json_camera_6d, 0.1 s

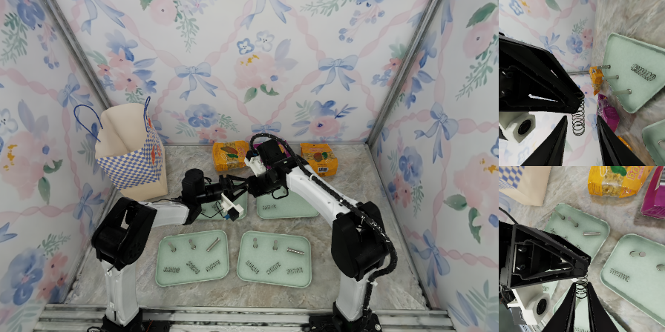R 10 82 864, -46 34 82, 82 -20 54, 16. L -14 68 891, 94 -20 27, -9 64 77, 41. Camera 878, -3 -64 -76
{"right": {"position": [0.010, 0.082, 0.864], "rotation": [-0.346, -0.920, 0.185, 0.819, -0.200, 0.537], "gripper": 0.016}, "left": {"position": [-0.014, 0.068, 0.891], "rotation": [0.327, 0.745, -0.582, -0.088, 0.637, 0.766], "gripper": 0.041}}

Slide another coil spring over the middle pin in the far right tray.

{"right": {"position": [0.011, 0.083, 0.866], "rotation": [-0.351, -0.916, 0.193, 0.819, -0.201, 0.537], "gripper": 0.000}, "left": {"position": [-0.014, 0.068, 0.892], "rotation": [0.327, 0.744, -0.583, -0.088, 0.638, 0.765], "gripper": 0.037}}
